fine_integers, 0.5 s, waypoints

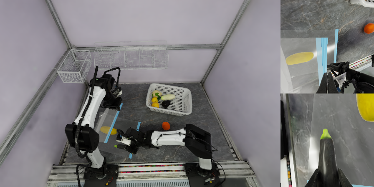R 133 159 45, 5 58 -81, 96 -24 -12, 34. L 303 205 238, 2 -29 -96, -26 -93 27, 3. Camera -116 78 886, 64 -2 -77, -2 -100 0
13319,15857,4531,-20970,-15716,-5576,3388,30331,20455,23840,28332,-3628,867,295

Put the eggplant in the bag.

15673,24009,4831,-20514,-14964,-6755,2964,30334,20451,23856,28328,-3641,879,0
